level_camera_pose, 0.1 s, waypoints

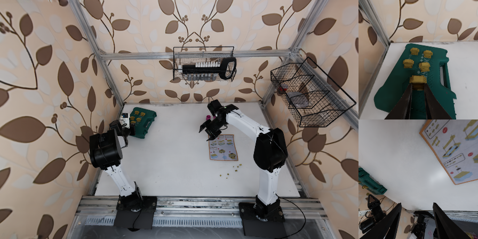R 121 749 485, -43 90 3, 63 32 -71, 61. L -345 793 610, 10 45 89, 99 -2 -10, 24. Camera 881, -3 78 63, 100 4 0
R530687371457590503563532429061 L414698403510545589599498490024

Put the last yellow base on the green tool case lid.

R530687371457590503562532429060 L409704403510545589599499489000
